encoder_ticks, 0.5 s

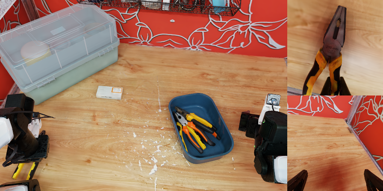R joints 5 83 16 44 22 -4, 356 -341 99, 88 -31 -37, -25 -95 21, 95. L joints 15 61 29 -52 -3 0, 149 355 41, 8 9 -99, 26 -96 -6, 15. Camera -109 1 724, 62 7 -78, 13 -99 1
2102,2994,2235,2543,2294,1999,95,2219,2744,2380,1456,2012,2052,15

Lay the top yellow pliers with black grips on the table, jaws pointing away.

2102,2994,2235,2543,2294,1999,95,2227,2798,2340,1562,2029,2071,0
